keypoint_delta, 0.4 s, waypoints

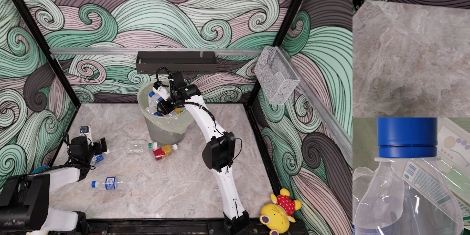R -64 649 626, -54 75 38, 63 5 78, 53. L -405 769 507, -16 46 88, 99 1 17, 94. Camera 881, 1 76 65, 100 -1 0

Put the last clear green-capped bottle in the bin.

R501493500490500488510501512 L500500500504500501495500499
